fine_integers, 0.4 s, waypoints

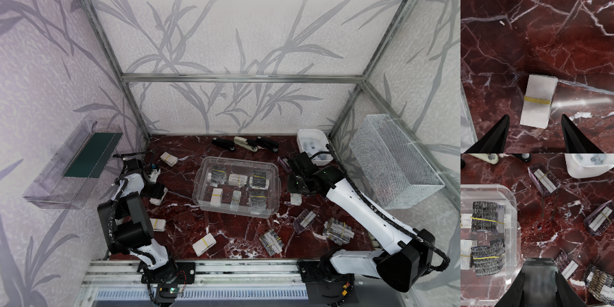R 278 -200 187, 46 -6 -88, -14 -99 0, 32. L 315 420 55, 28 0 -96, -12 -99 -4, 69. Camera -120 76 883, 63 -1 -77, -1 -100 1
27802,-20002,18741,30089,-2084,7498,3159,31541,42016,5543,-30844,1933,-4449,6856

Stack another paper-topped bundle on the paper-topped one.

27817,-19993,18756,30092,-2088,7527,2212,32454,41712,3412,-31007,4619,-4697,6958
